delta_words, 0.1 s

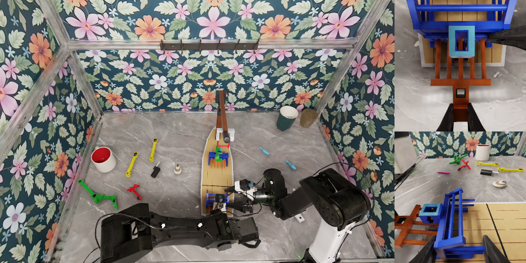R 118 841 354, -96 26 6, 7 0 100, 55. L 69 842 245, 2 91 42, 100 1 -7, 18. Camera 900, 0 78 63, 100 0 0

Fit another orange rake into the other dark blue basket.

R right 0 tipaway 0 close 11 L right 1 away 4 tipaway 0 close 13
